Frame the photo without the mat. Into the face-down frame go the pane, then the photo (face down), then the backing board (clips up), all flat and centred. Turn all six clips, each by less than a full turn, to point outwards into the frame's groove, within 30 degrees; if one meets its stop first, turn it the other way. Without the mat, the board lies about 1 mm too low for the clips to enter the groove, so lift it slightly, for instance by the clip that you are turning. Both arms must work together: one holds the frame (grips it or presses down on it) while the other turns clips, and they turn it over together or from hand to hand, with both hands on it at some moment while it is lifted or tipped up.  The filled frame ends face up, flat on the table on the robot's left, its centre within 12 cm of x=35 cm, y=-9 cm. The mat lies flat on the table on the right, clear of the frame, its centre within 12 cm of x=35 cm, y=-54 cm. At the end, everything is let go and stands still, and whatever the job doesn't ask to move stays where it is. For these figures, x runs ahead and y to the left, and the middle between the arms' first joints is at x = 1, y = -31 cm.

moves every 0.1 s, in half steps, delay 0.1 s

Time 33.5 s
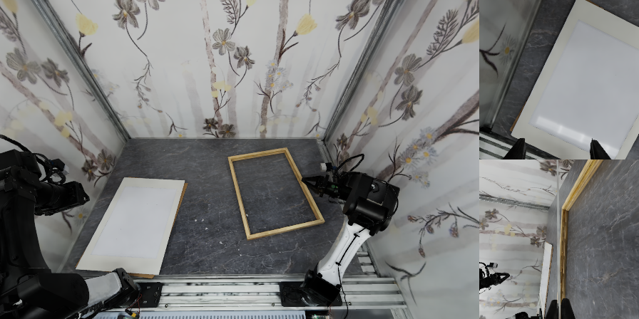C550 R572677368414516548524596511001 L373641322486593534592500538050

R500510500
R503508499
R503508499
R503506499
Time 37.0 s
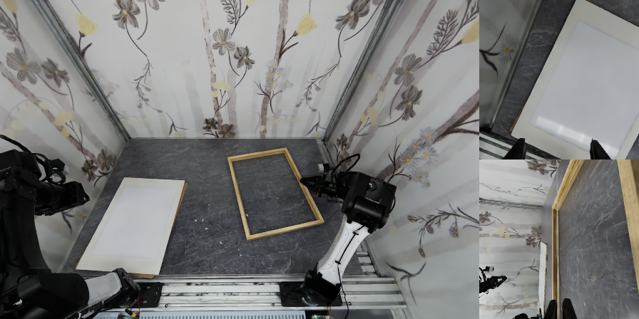C550 R572682370414521546526597504003 L373641322486593534592500538050

R488472497459506499500
R491478496462508501507
R495484498468508499505
R498488499475506497508
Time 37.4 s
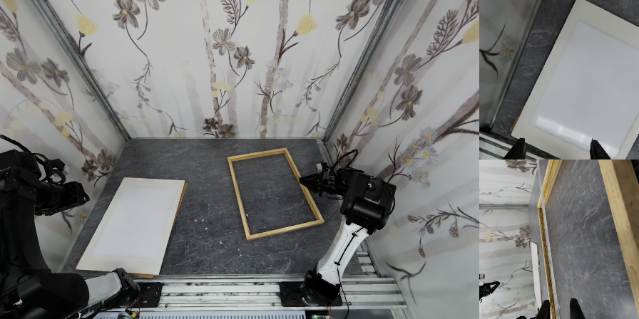C550 R571683370416534543533594490014 L373641322486593534592500538050

R499488502481506494505
R500488504484504493506
R500492504485504493500
R500492504486504492505
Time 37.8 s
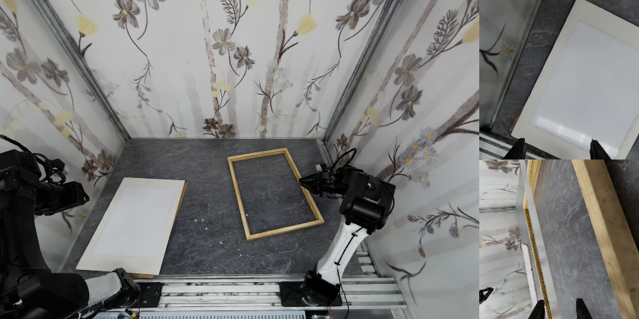C550 R572686371419543541539590483022 L373641322486593534592500538050

R498494504486506492500
R498498504485506493500
R498496504486506492500
R500494504486506492500
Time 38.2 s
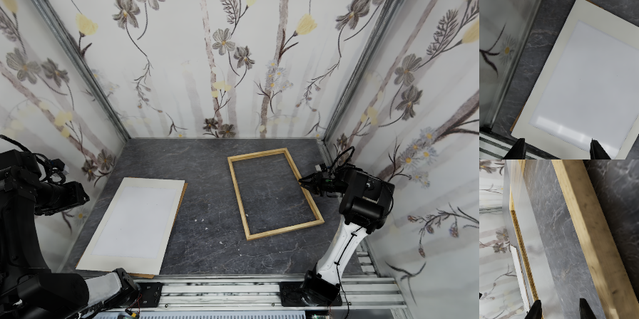C550 R573689371423550538546586479026 L373641322486593534592500538050

R502494505488506492500
R509488509489506495500
R514484508490506498500
R518482508491506500500
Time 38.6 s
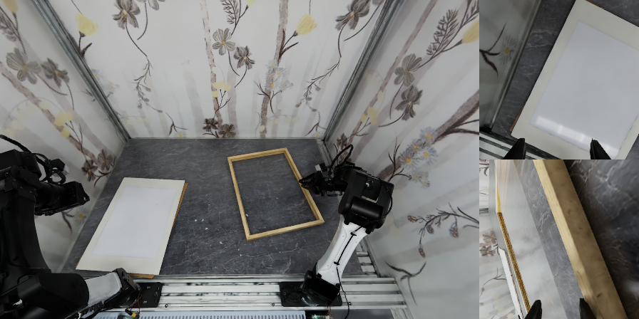C550 R575691372427557537553582477026 L373641322486593534592500538050

R517490501488506503500
R517498497485506504500
R520504494485506504500
R513490491484498493506
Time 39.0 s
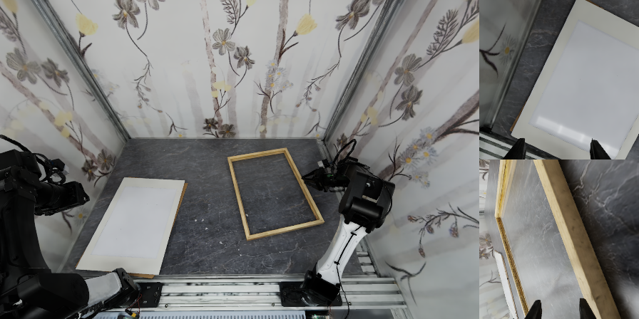C550 R578689375429560537556580478026 L373641322486593534592500538050

R505474489485492480506
R499464487487484470506
R494464480487482466500
R489464475486478463500
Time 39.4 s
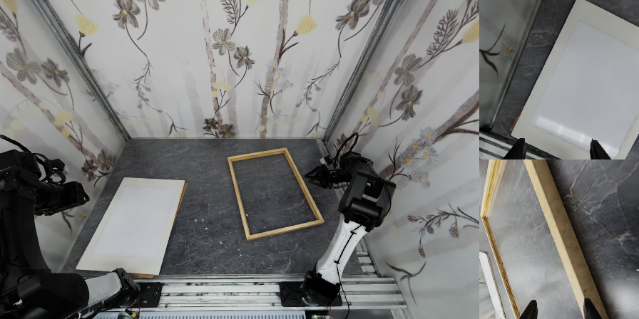C550 R582687375436570532567571479034 L373641322486593534592500538050

R492462474488478459500
R498458475490478458505
R501458474493480457505
R502464472494480455500
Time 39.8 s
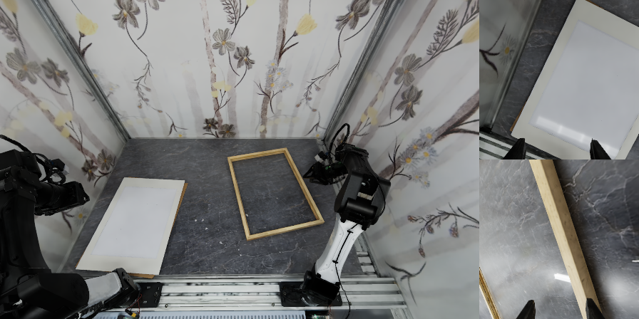C550 R581685374448583520583555487038 L373641322486593534592500538050

R503470473494480455500
R504478477496478456500
R505484478496480454500
R506490481498480455500
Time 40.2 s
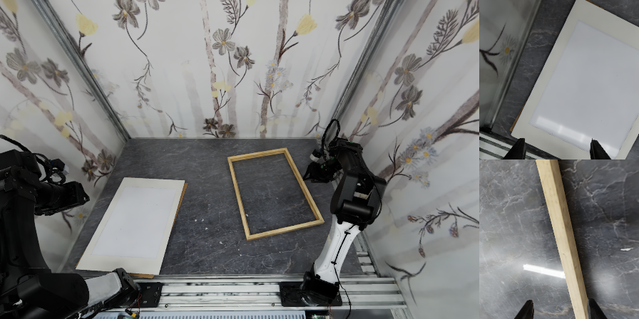C550 R581685371466593512594535499039 L373641322486593534592500538050

R506494481498480455500
R506502481498484460500
R509506484499488464500
R510504487501492470500
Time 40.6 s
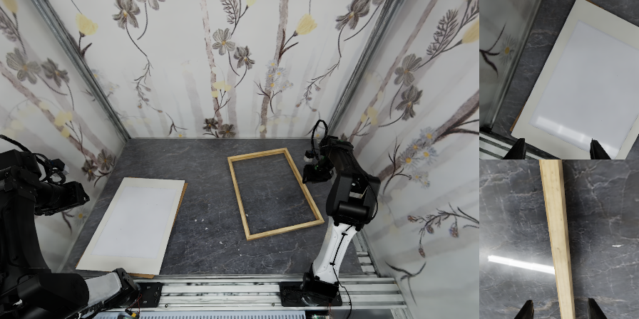C550 R581687369484599506598515513039 L373641322486593534592500538050

R510498493503494475500
R507494494504496477500
R504494495503498479500
R501492494503500484500
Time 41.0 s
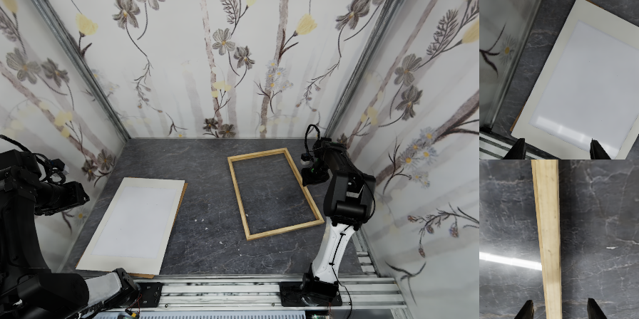C550 R582690368497600504598502521039 L373641322486593534592500538050

R499488493504502491500
R499484493504506495500
R499482493503508497500
R497480492505508498500
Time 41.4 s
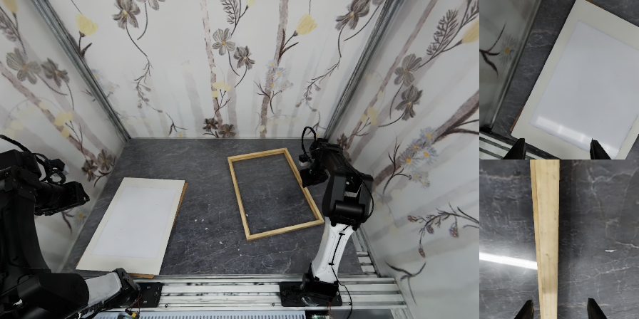C550 R583692369502600504597497524039 L373641322486593534592500538050

R497480492504508500500
R496482494504508500500
R496488498502508501500
R496500498499506502500
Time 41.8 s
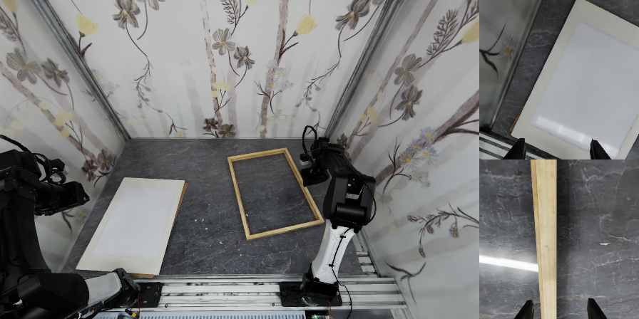C550 R583689368503600506597496523039 L373641322486593534592500538050

R497506497
R497506497
R497506497
R497506497
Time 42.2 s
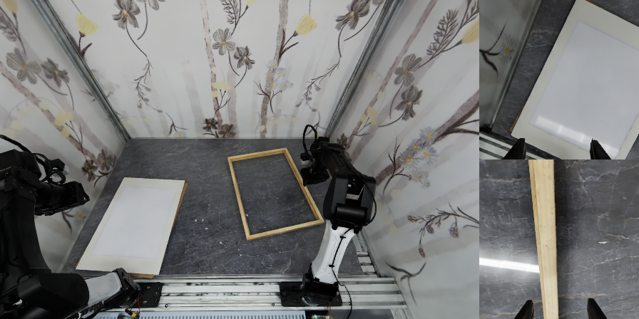C550 R583688368503600507598496521039 L373641322486593534592500538050

R497506497
R497506497
R499504497
R499504497
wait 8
R496516500496498500500
R492530499494498499500
R491538496491498500500
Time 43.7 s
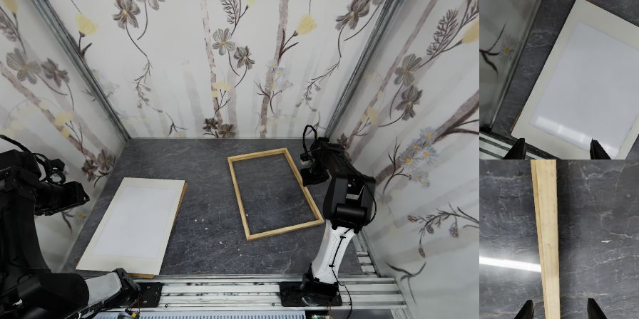C550 R582689368502600505598497521039 L373641322486593534592500538050

R493540497491498500500
R496538498491498500500
R499536497493500501500
R500524500496500500495
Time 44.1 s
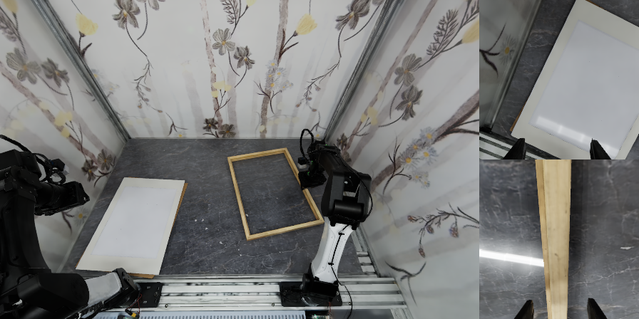C550 R581695366501600500598499522039 L373641322486593534592500538050

R499512502498500499495
R500506504500500500487
R500506504501500498489
R500504504501500498480
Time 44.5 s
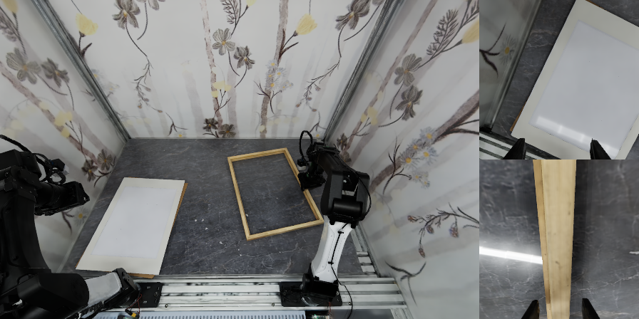C550 R581697366501600498598500522027 L373641322486593534592500538050

R500504504501500498485
R500504504500500500482
R500506504500500500488
R497488507500496500488
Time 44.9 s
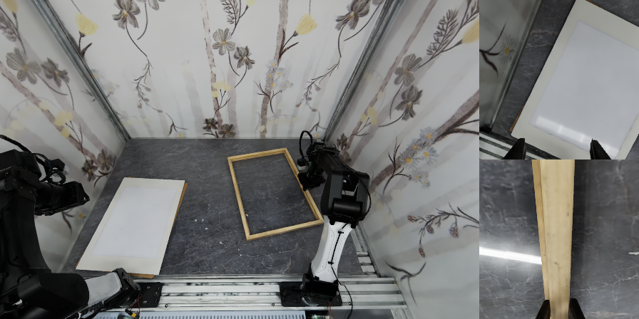C550 R581697366501600498598499522013 L373641322486593534592500538050

R495470511500492500489
R484464526500478500490
R476458538502466501490
R467460540502456501490
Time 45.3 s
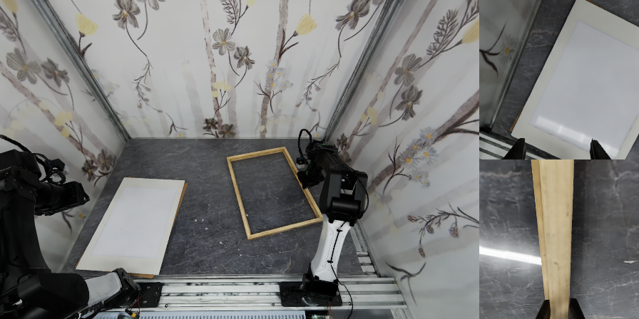C550 R580696369502600499597498526013 L373641322486593534592500538050

R459462538501450503490
R457468533498446504490
R455470532498446504490
R455472526499446506490
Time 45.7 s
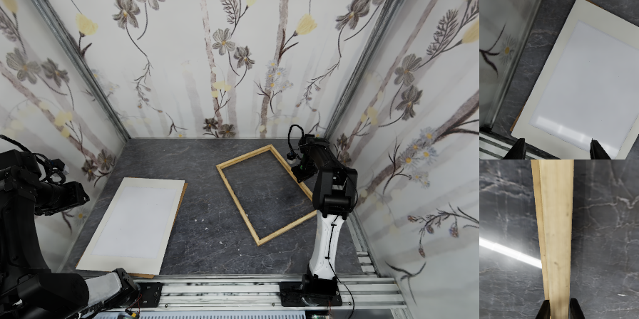C550 R575694377504600500588497547013 L373641322486593534592500538050

R454472519498444505490
R454472510498444505490
R451472506498444505490
R450472499498444505490
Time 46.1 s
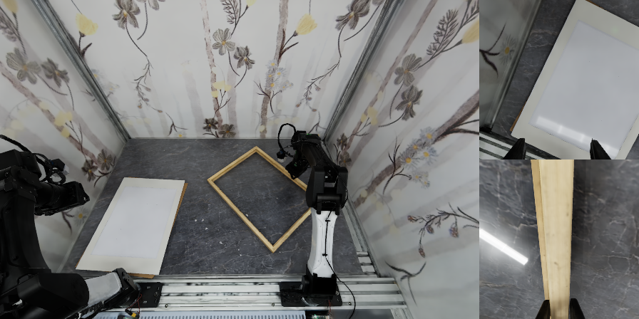C550 R568694382504600500573497568013 L373641322486593534592500538050

R451472498498444505490
R451472491498444505490
R452472485498444505490
R452472476496444505490
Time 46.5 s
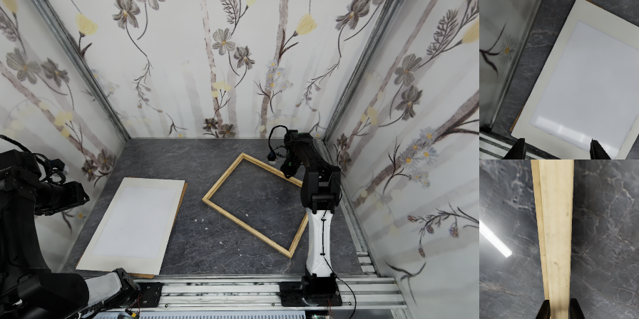C550 R561694383504600501553497585013 L373641322486593534592500538050

R450474469496444505490
R451476458496444505490
R453470454500444504490
R456468447500444504490
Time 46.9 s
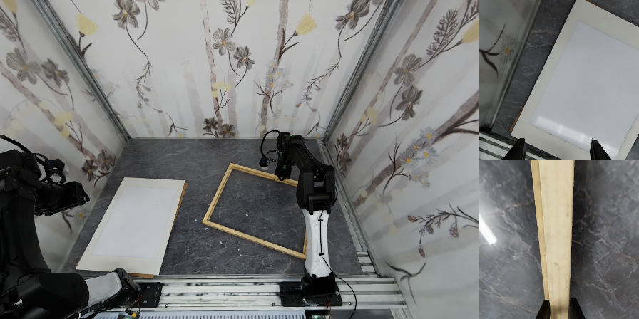C550 R554697380503600500530499595013 L373641322486593534592500538050

R457474445500444504490
R465488456500456504490
R474504464500466504490
R484502477499478506490
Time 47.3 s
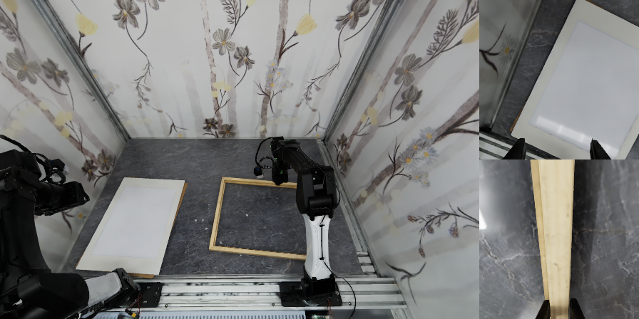C550 R548697374504600501509499600013 L373641322486593534592500538050

R488500483498482505490
R490500489498486505490
R489502486498486505490
R491500487498486505514
R489500486496486505509
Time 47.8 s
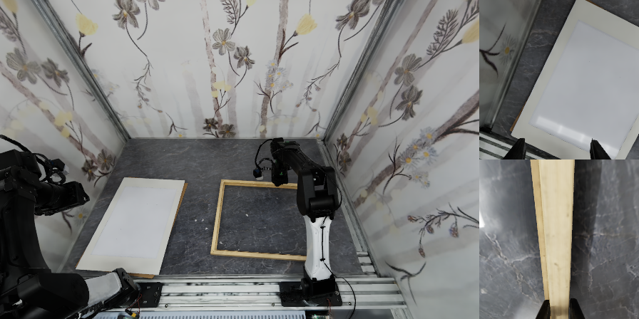C550 R548697373503600501506499600013 L373641322486593534592500538050

R491500487496486505521
R493496490498492504513
R498480495503496503508
R500464500508500501500
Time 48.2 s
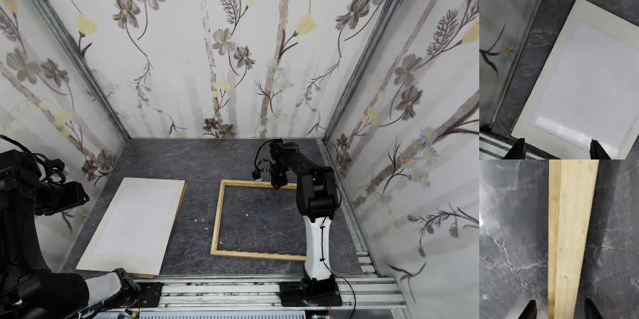C550 R546698372501600500500500600034 L373641322486593534592500538050

R500444509514500502500
R501428513519502502500
R475430497515502505528
R450442480512502508528
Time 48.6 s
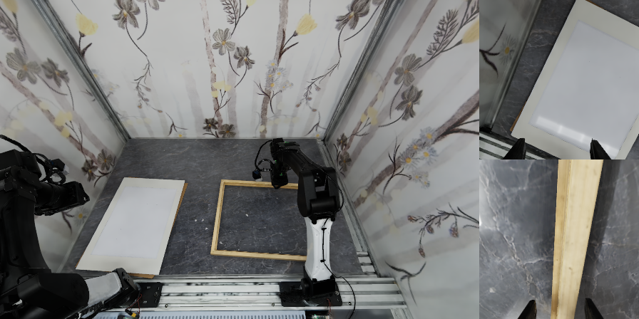C550 R546695372500600503499497600041 L373641322486593534592500538050

R437458465507504508515
R427468458505506509500
R427472463507510510500
R426472464508512512500
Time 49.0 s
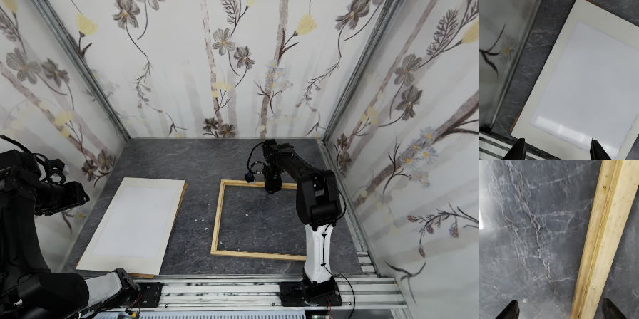C550 R536692365498600502495498600062 L373641322486593534592500538050

R448470479508514510500
R445470480508514510500
R442472478508514510500
R432474467508514512500
